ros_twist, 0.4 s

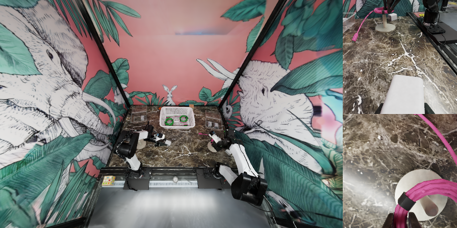R 197 -308 100, 33 19 -93, 50 -87 0, 15. L 217 94 101, -16 -95 -27, -99 17 0, 38. Camera -119 63 900, 63 -1 -77, 0 -100 2

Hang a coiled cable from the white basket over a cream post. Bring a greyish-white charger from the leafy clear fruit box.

right_twist: {linear: {x: -0.003, y: 0.000, z: -0.087}, angular: {x: 0.00, y: 0.01, z: 0.00}}
right_gripper: {position: 0.000}
left_twist: {linear: {x: 0.000, y: 0.000, z: 0.000}, angular: {x: 0.00, y: 0.00, z: 0.00}}
left_gripper: {position: 0.018}
